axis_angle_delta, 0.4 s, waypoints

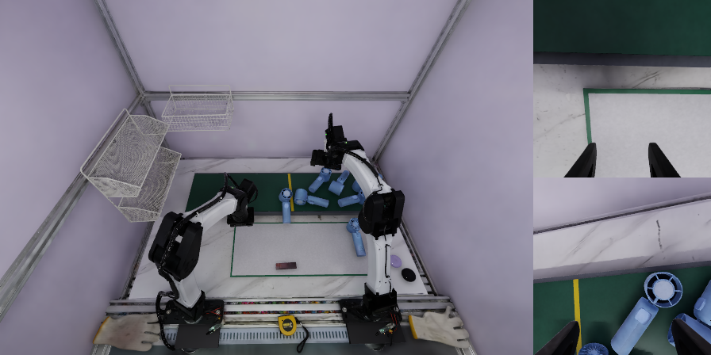R 550 -195 174, 52 11 -85, -8 -98 -17, 81. L 309 148 68, 13 -5 -99, 2 -100 5, 40. Camera -118 64 894, 63 -1 -78, -1 -100 1

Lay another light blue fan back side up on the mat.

right position: -0.3 -2.7 -2.7; rotation: -0.78 0.56 -0.28 8.3; gripper: 8.2
left position: -1.1 1.1 -2.1; rotation: 0.83 0.54 -0.15 3.6; gripper: 3.9
